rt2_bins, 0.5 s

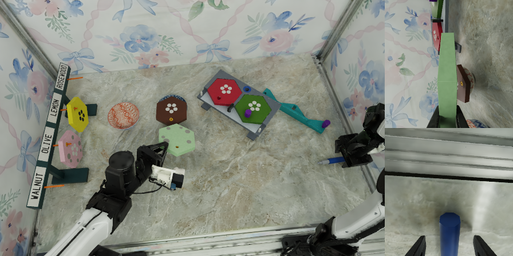R 264 -479 23, -1 1 -100, -100 -8 1, 52. L 307 123 164, 73 -58 -37, -29 23 -93, 15. Camera 3 52 853, 47 -2 -88, -9 -100 -2

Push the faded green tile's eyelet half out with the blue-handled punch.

0 128 127 128 127 129 128 221 128 128 128 128 128 128 255
